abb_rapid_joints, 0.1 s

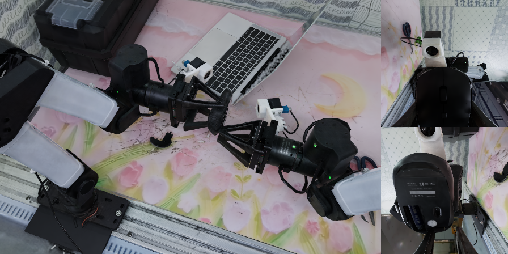R joints 44 94 21 73 -44 91, 174 35 162, 1 100 0, -5 0 -100, 30. L joints -21 81 19 59 70 -86, 210 62 180, 0 -100 -1, 2 -1 100, 57. Camera -135 -19 699, 49 20 -85, 33 -94 -3
T_ROB_R: MoveAbsJ [44.2,94.2,20.8,72.9,-44.1,91.4], vmax, fine, tool0;
T_ROB_R: g_MoveTo 29.8;
T_ROB_L: MoveAbsJ [-20.8,81.2,18.6,58.7,69.8,-86.4], vmax, fine, tool0;
T_ROB_L: g_MoveTo 57.2;

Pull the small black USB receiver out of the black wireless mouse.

T_ROB_R: MoveAbsJ [44.5,94.7,21.8,73.7,-43.9,91.4], vmax, fine, tool0;
T_ROB_R: g_MoveTo 30.0;
T_ROB_L: g_MoveTo 44.2;
